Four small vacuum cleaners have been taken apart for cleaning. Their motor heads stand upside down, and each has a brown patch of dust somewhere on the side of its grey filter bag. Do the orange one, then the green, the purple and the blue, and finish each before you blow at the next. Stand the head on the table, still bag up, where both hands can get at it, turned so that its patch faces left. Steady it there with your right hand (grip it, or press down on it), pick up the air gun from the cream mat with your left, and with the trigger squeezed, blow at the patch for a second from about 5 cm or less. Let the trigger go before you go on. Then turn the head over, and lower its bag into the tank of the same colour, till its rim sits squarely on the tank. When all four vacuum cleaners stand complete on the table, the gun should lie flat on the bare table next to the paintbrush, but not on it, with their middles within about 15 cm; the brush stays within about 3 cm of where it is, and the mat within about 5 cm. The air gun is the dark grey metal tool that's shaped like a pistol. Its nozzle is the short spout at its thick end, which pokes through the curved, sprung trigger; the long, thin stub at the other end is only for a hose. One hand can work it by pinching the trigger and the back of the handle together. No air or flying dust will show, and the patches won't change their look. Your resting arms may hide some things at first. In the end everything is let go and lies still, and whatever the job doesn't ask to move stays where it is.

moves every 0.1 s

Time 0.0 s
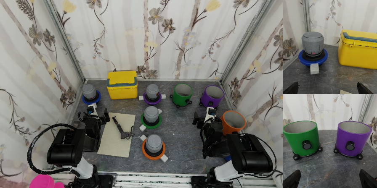C551 R592700377511522597599500489099 L428699381488519597599490514099

R499507498495502500500 L506508496494503498500
R498513495490504501500 L513517493489507496500
R491511493487505501500 L523517486484513493500
R485503492487506502500 L531515481482517490500
R479496490487507502500 L540512473481521487500
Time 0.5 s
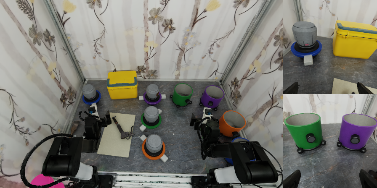C551 R588703375511531594599500489099 L432702379497530595599487507099

R477495486486508502500 L546514466478523485500
R476497480484508502500 L552516458476526483500
R477499475483509501500 L556516452474528482500
R477499471483509501500 L558513446473530480500
R477497469484509500500 L560510442472532480500
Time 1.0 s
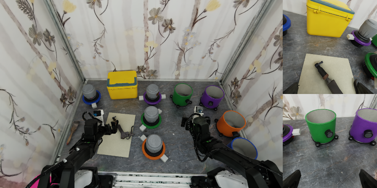C551 R571696368509545589599502489099 L451704363536550579592465480099

R477495468484509500500 L562504439471534479500
R477492467485509499500 L564499436471535478500
R476490465485509499500 L565497437472537478500
R477488464486509499500 L564496439474538477500
R477489463486509498500 L554504451477532481500
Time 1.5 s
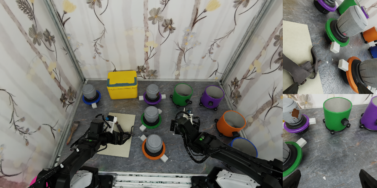C551 R554691358506558581599504489099 L472706344572557540569438463099

R477490461486509497500 L543511463479527484500
R475488459486509497500 L529510477485518489500
R474485458486509496500 L520503489491512492500
R473483457486510496500 L513492498499507493500
R472482456487510495500 L510488503502505494500
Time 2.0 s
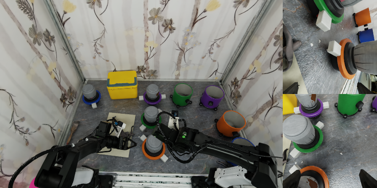C551 R532684342505573568599505487099 L482714333583554509554422468099

R470483454487510495500 L507488504503503495500
R467484453487509495500 L506489503503503496500
R466497462489506497500 L506490503502503497500
R466509472492504499500 L505491502502503497500
R489519485495504496500 L504492502502502497500
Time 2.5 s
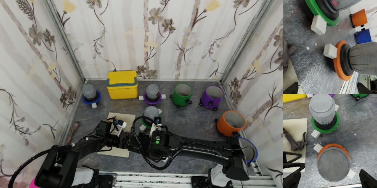C551 R511682328505581559598505483099 L483712334585552509551422465099

R504520494497503494500 L502496500
R511512498498503494500 L501499499
R512507499499502495500
R509503499500501495500
R509502499500501495500
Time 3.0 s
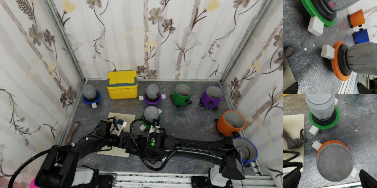C551 R511685327507582557598504481099 L484712334586550509550421464099

R509502500500501495500
R510502500500501495500
R509502500500500495500
R508502499500500495500
R506501500500500497500
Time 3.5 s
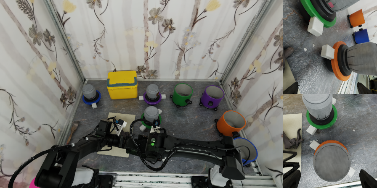C551 R512686326510582556598501481099 L484711334586550509550421464099

R503500501
R502500501
hold
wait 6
R495507504502499502500
R491515508502499505500
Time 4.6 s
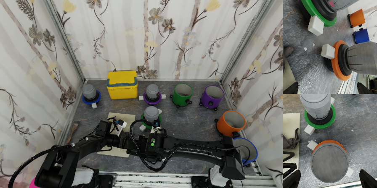C551 R513687326511582556598500481099 L484712334586550509550421464099

R494527510502499504500
R496533512501500503500
R497529511
R495523510501500503500
R496517508501499502500
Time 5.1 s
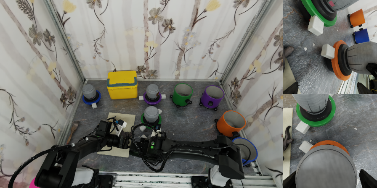C551 R515699329512582556598500481099 L484712334586550509550421464099

R497514507500499501500
R497508506
R496504505
R496502503
R497502502
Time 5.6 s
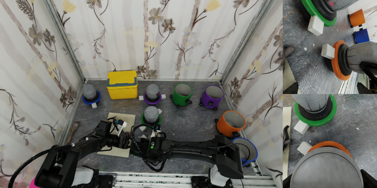C551 R515702330511582557598500481099 L484712334586550509550421464099

R497502502
R497502502
R498502502
R499501502
hold
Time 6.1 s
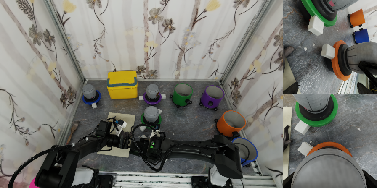C551 R514702330511582557598500481099 L484712334586550509550421464099

hold
hold
hold
R500500499500501500471
R500500499500501500471
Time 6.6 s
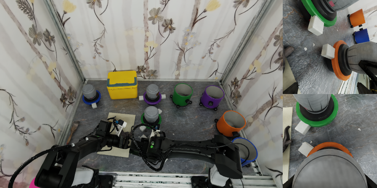C551 R514702330510582557598500481088 L484712334586550509550421464099

R500500499500501500483
R500500499500500499483
R500500499500500500483
hold
R504488502503500498490
R507477505505500496490
R503459508506493496490
R498441512506486496490
R497441514503476495490
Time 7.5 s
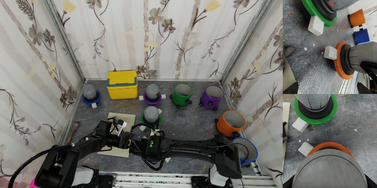C551 R515700330513583554599492488088 L484712334586551509550421464099

R495444517502469497490
R496452518500465499490
R497458516498461499490
R496465513497459499490
R494471510496457498490
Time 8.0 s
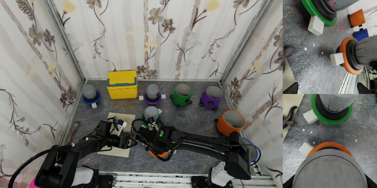C551 R518696332504590543594482529088 L484712334586551509550421464099

R492473508497455500490
R488471507497454504490
R487468506498452509490
R486466505499452512490
R486465503500451515490
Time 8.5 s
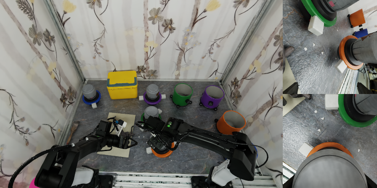C551 R520698333494596526571486569088 L484712334586551509550421464099

R485464500500450517490
R485464499500450519490
R485464497501450520490
R487464495501450521490
R488464493501450522490
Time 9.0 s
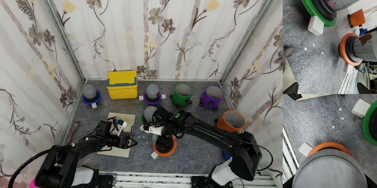C551 R523697333478598503523502597088 L484712334586551509550421464099

R487464491500450524490
R486465491500451525490
R484465492500452526490
R482466493499453527490
R482465493499454528490
